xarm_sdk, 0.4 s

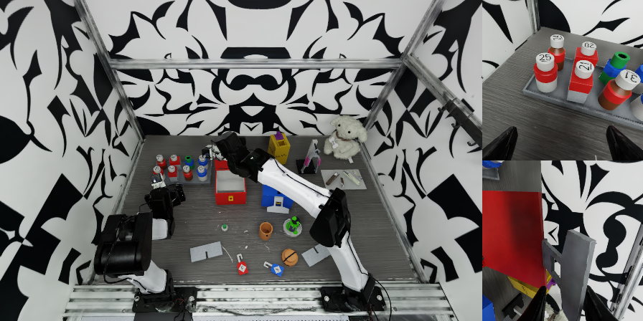R 465 81 258, 89 4 -46, 46 5 89, 35. L 383 365 71, 88 23 -42, 29 -95 8, 90. Camera -128 72 892, 63 -1 -78, -1 -100 1
right.set_servo_cartesian([465.1, 81.0, 257.9, 117.2, 1.5, 93.5])
right.set_gripper_position(331)
left.set_servo_cartesian([383.4, 365.3, 71.3, 169.3, -65.0, 26.7])
left.set_gripper_position(850)

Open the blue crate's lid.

right.set_servo_cartesian([456.1, 75.0, 275.5, 116.2, 0.3, 92.5])
right.set_gripper_position(332)
left.set_servo_cartesian([383.4, 365.3, 71.4, 169.3, -65.0, 26.8])
